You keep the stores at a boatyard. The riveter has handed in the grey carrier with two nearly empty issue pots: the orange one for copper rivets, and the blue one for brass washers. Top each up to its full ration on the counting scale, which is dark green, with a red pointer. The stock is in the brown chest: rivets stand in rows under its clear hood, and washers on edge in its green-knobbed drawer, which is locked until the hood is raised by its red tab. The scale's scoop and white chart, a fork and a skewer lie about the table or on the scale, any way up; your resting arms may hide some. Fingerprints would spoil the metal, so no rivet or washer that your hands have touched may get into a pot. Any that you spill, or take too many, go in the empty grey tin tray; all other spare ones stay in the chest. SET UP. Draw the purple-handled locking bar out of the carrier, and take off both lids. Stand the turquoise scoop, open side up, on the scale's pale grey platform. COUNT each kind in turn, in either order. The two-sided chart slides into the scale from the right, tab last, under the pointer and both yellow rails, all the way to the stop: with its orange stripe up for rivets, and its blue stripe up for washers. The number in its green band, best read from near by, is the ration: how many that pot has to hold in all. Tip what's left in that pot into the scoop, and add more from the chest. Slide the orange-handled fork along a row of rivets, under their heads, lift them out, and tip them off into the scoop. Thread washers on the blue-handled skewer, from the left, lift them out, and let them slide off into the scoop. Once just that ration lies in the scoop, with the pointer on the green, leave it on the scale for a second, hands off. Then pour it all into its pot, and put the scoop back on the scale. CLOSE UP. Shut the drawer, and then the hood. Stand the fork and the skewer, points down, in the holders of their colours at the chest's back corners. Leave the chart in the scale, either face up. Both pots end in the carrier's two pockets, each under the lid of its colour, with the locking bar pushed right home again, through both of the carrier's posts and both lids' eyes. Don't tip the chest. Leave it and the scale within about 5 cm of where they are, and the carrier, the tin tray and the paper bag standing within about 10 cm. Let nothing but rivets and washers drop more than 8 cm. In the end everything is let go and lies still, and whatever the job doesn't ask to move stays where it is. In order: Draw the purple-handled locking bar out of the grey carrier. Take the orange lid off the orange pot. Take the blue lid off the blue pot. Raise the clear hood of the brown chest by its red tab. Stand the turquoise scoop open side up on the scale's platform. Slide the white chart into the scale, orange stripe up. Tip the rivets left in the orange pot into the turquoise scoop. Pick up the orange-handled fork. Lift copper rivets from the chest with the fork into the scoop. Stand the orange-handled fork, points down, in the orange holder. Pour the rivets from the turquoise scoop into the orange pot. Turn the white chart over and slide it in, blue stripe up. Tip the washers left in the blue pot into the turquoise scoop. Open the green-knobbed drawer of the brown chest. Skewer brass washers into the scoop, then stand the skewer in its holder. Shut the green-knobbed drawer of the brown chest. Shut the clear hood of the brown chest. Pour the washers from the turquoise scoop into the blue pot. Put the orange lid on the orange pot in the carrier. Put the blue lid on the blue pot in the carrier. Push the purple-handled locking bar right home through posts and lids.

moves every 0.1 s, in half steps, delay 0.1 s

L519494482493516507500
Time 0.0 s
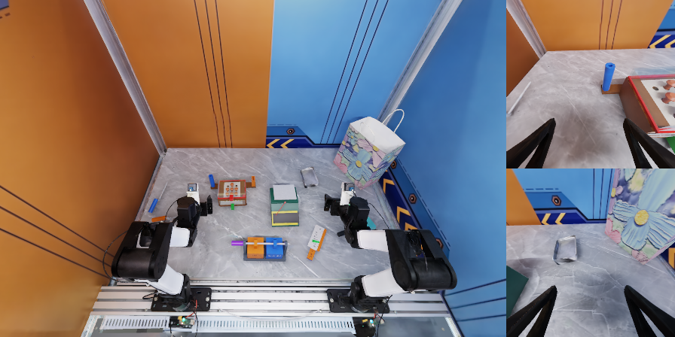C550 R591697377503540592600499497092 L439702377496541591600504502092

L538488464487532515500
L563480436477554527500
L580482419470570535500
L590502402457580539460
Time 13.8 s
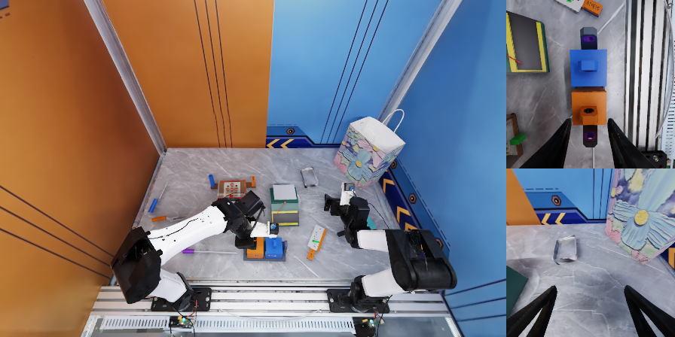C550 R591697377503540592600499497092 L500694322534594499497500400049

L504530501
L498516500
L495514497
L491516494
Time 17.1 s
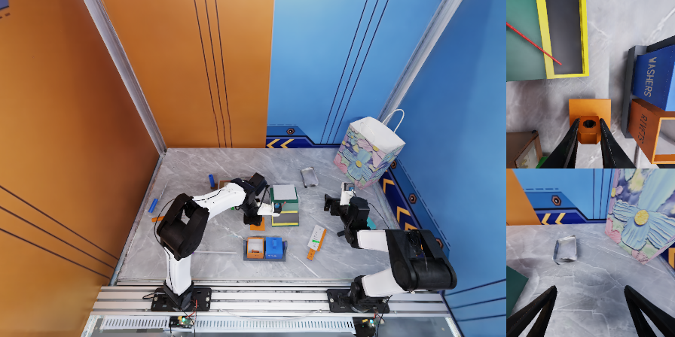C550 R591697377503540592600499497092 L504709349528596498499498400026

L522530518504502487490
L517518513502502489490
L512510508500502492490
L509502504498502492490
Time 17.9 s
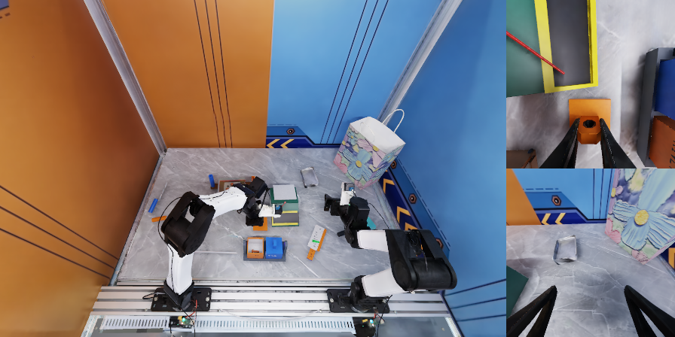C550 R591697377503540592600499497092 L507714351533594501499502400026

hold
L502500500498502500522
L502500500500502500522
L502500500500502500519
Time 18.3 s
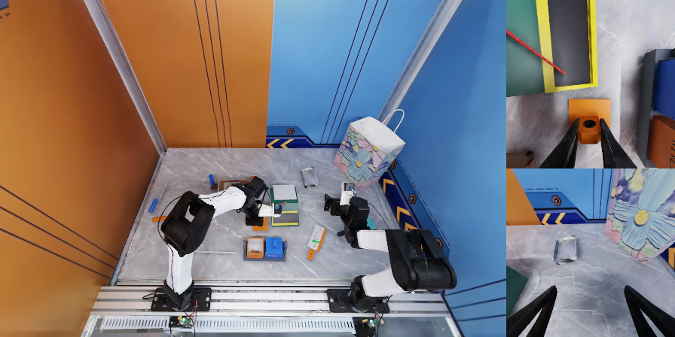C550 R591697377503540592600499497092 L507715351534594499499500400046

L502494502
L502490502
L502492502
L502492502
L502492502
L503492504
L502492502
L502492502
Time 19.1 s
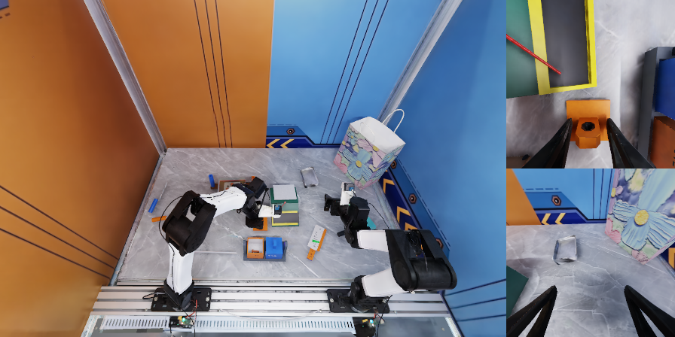C550 R591697377503540592600499497092 L507715351534594499498500400046

L500494500
L500494502
L500494502
L500494502
L500494502
L500496502
L500496502
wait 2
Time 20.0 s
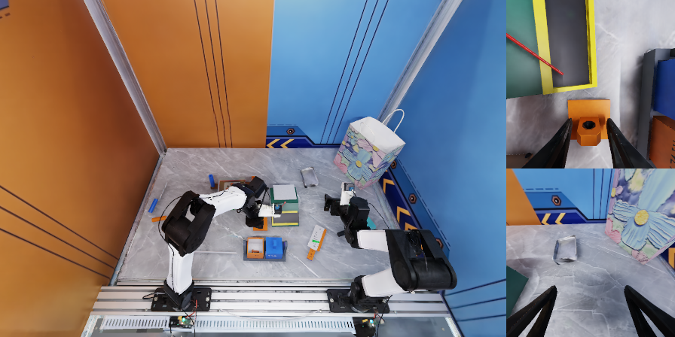C550 R591697377503540592600499497092 L507715351535594499498500400046

hold
L490476502
L482454502
L477434498
L473426495498500500500
L486434472493500504500
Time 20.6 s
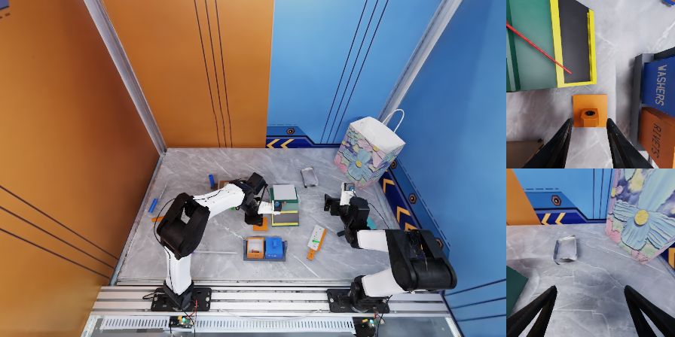C550 R591697377503540592600499497092 L506707352536593501498502400046

L502442451487504507500
L518436415484502509500
L527424389482498512500
L529434370490494510500
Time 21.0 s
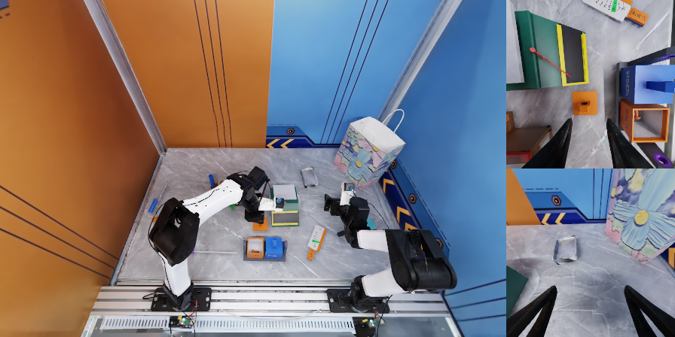C550 R591697377503540592600499497092 L509693343535594498495500400046

L527448370497490507500
L515480393499490504500
L502508418497488505500
L492526463495488507500
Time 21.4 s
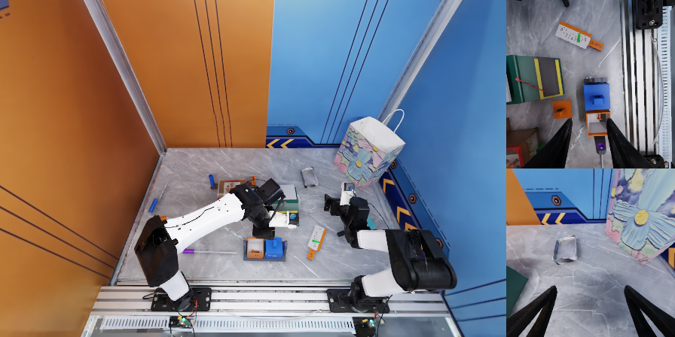C550 R591697377503540592600499497092 L515682325537593499492502400046

L492528491497488507500
L495522505499490504500
L497520505501494504500
L496520503499494504500
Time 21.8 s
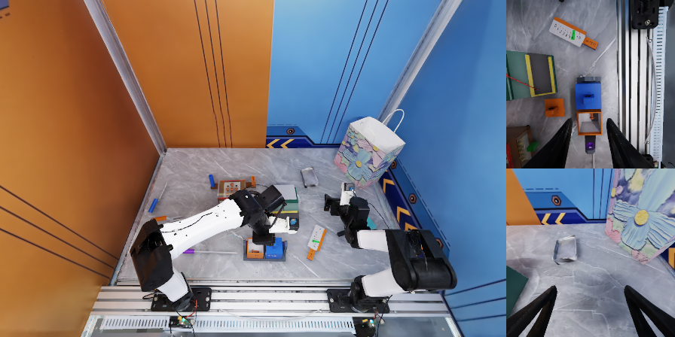C550 R591697377503540592600499497092 L514683321536593499495500400046

L496520503
L496516503
L498512502
L500508502
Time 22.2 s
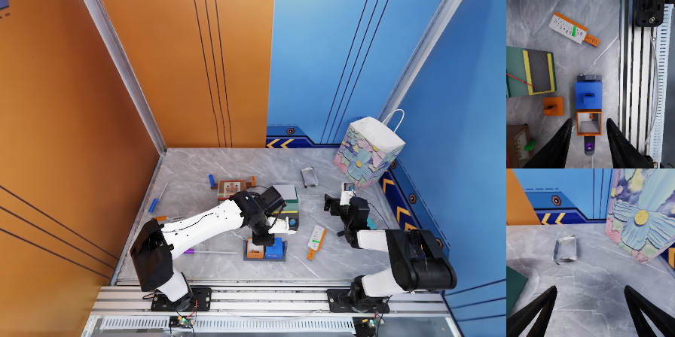C550 R591697377503540592600499497092 L514684321534594499497500400046

L500506502
L500506500
L500506500
L500506500
L500506500
L500506500
hold
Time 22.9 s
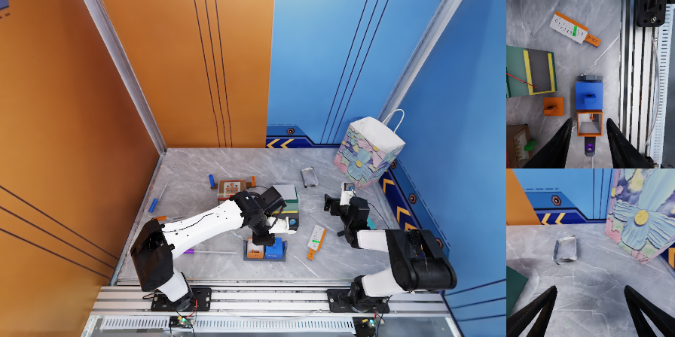C550 R591697377503540592600499497092 L514685322534594500498500400046

hold
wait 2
L506520501
L515538501
L521556502
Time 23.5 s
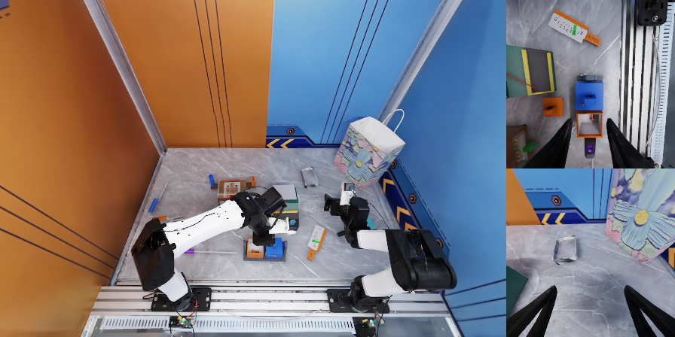C550 R591697377503540592600499497092 L514687322534594499498500400046

L527560505
L530552506
L532542506505500495500
L524522507505500495500
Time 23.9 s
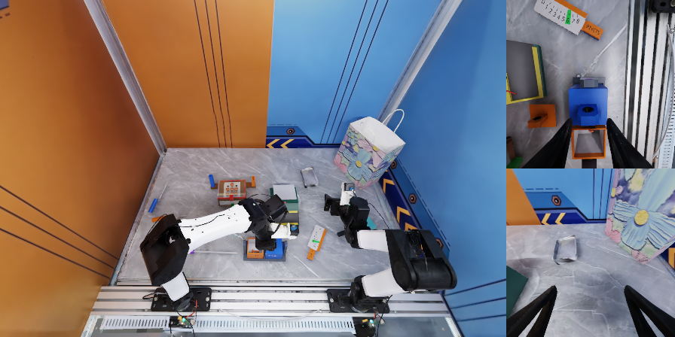C550 R591697377503540592600499497092 L516698322532595498498498400046

L518506507505500495500
L511496506503500495500
L507496503
L504496501
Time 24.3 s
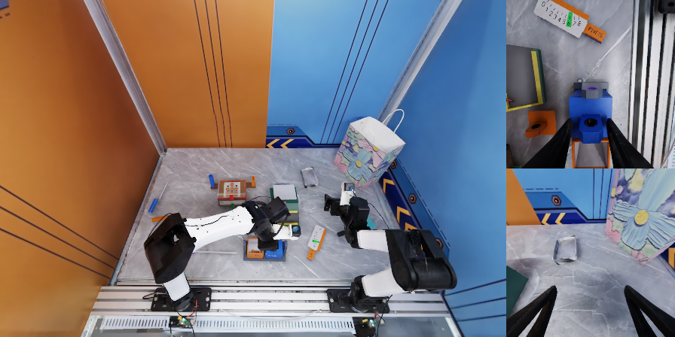C550 R591697377503540592600499497092 L518699322533594499498500400046

L504496499
L502496500
hold
L502498500502500500460
L502498500502500500460
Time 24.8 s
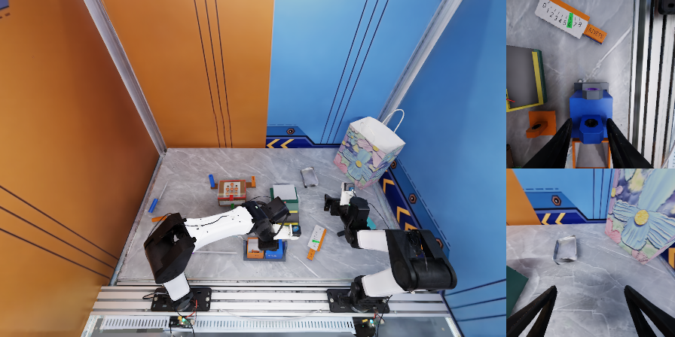C550 R591697377503540592600499497092 L518699322533594499498500400036

L502498500502500500474
L500498502502500500475
L500498502500500500475
L500498502500500500475
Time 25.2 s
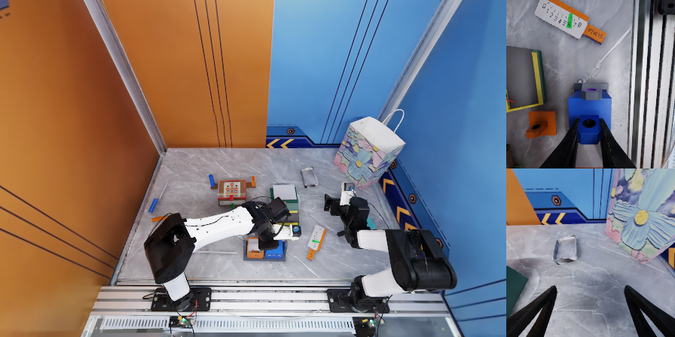C550 R591697377503540592600499497092 L518699322533594499498500400026

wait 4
L500474502
L500450500
L480430504
L461420508
L416412509496502501490
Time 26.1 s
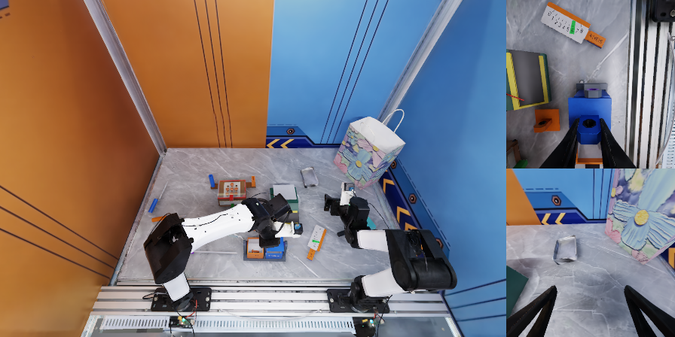C550 R591697377503540592600499497092 L518694323533594500498500400026

L385398515
L357416519496506499490
L340442514493508497490
L332486507491510498490
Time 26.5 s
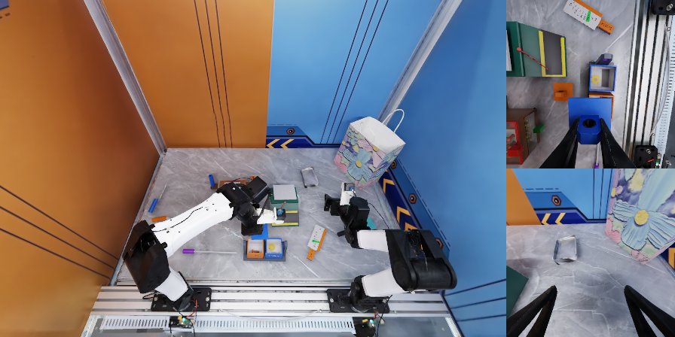C550 R591697377503540592600499497092 L501681330533594503503502400026

L330522497489512496490
L339546490489516496490
L349550492493520493490
L366564494498524492490
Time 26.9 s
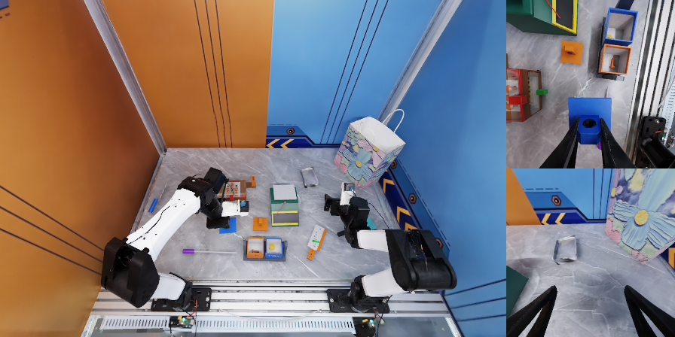C550 R591697377503540592600499497092 L471685335532595501509498400026

L379580498503526493490
L398598498507526494490
L410610508509524494490
L443600509511522494490
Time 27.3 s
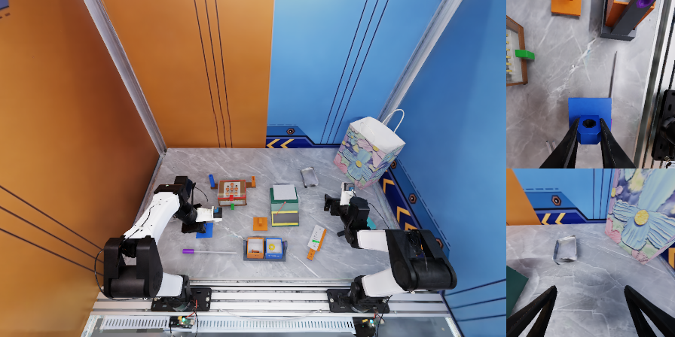C550 R591697377503540592600499497092 L449698336531595499507496400026

L469582510511518496490
L494560509511516496490
L501550506509512496490
L502534502505508495490
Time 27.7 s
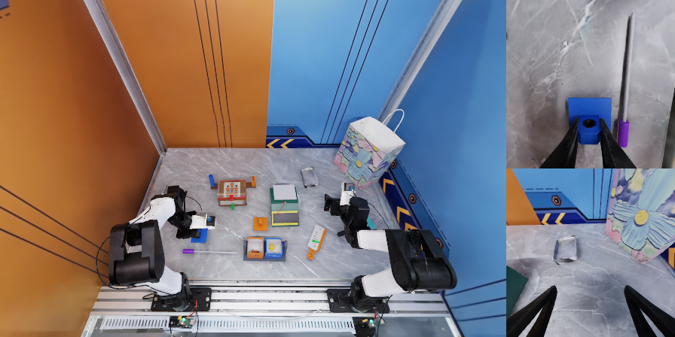C550 R591697377503540592600499497092 L442712337532595500501500400026

L504518497501504496490
L505506495
L506504491497502495490
L505504487495502495490
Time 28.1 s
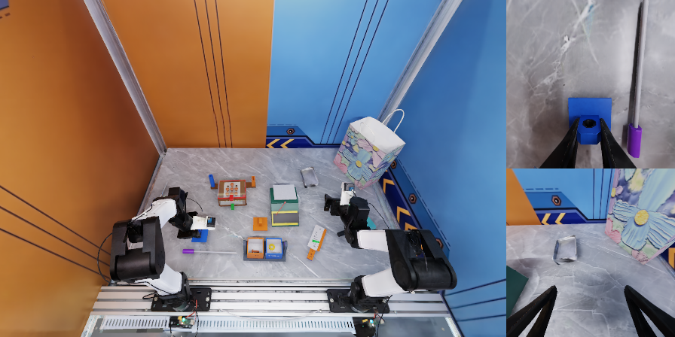C550 R591697377503540592600499497092 L442714339531595503499503400026

L507504484495502495490
L505502485495502495490
L505502485495502495490
L506500489497500495522
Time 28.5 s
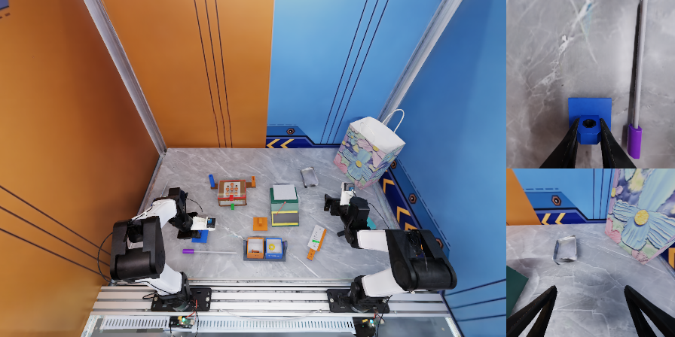C550 R591697377503540592600499497092 L442715338531595502498503400026

L506500491497500495522
L505498493497500496519
L504498497
hold
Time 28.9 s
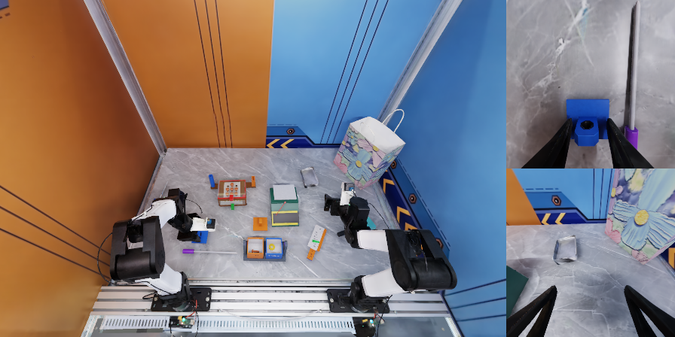C550 R591697377503540592600499497092 L443715337533594500498501400046

hold
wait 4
L490476502
L482450502
L479432506504498499500
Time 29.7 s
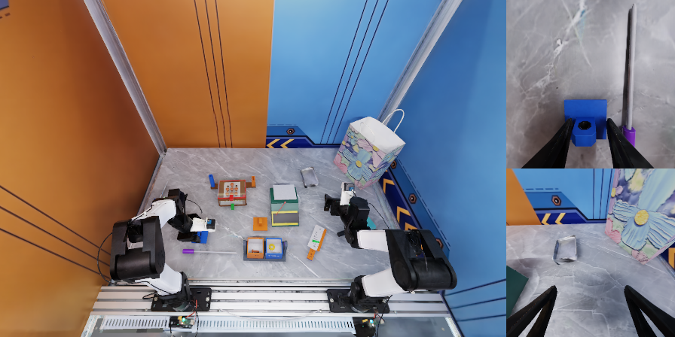C550 R591697377503540592600499497092 L443714336534594499498499400046

L480422510508498500500
L504428509511488496500
L529436511514476489500
L550440527523454481494
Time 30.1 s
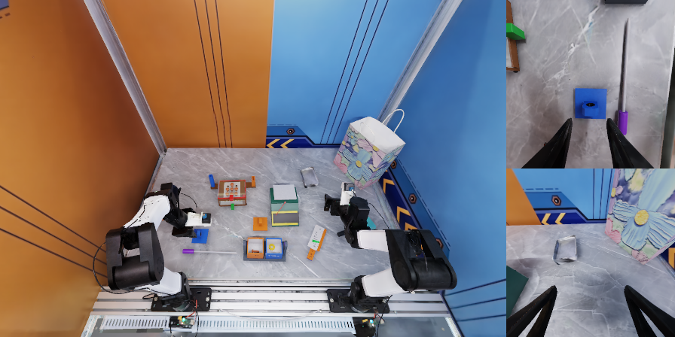C550 R591697377503540592600499497092 L441705338534594504502503400046

L566442542532434475494
L568456552537422470500
L560464565542414467500
L552468575546410464500
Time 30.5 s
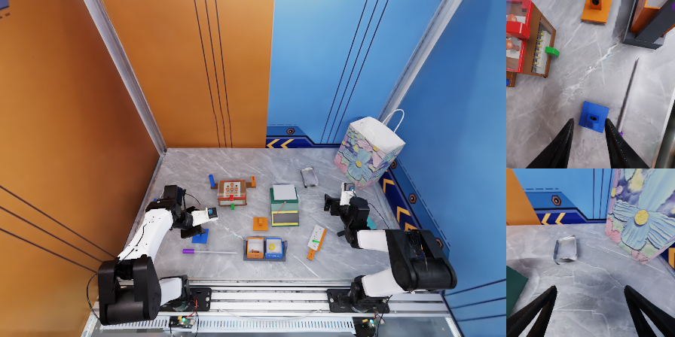C550 R591697377503540592600499497092 L451699339539589525528515405041

L547464582550408463500
L542458587552404463500
L539452590555398460500
L537444594558392454500
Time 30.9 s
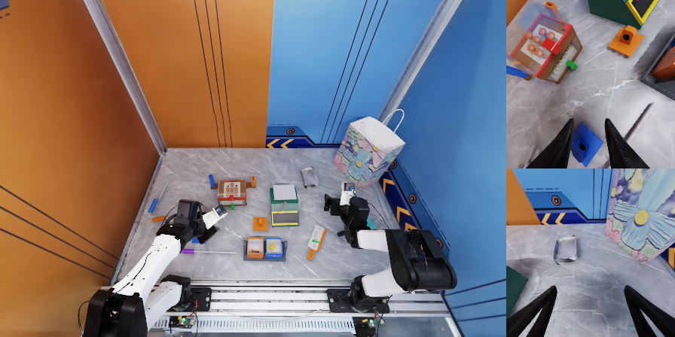C550 R591697377503540592600499497092 L463701343535576554565522427041

L534438599561388449500
L533434604566386442500
L529434604569386437500
L519432592569398437500
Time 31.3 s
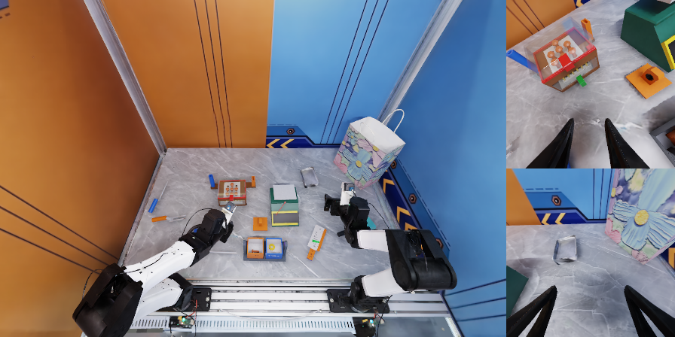C550 R591697377503540592600499497092 L473703349521564574588521457041

L510424582567410440500
L499414564559434449500
L494412550549452460500
L494416540538468468500
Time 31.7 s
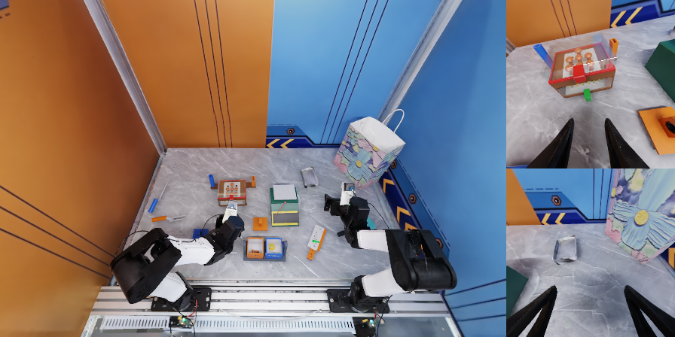C550 R591697377503540592600499497092 L476703357501546589599511493041

L496430531530478476500
L499444525523484483500
L500450520522486485500
L500456518518488488500
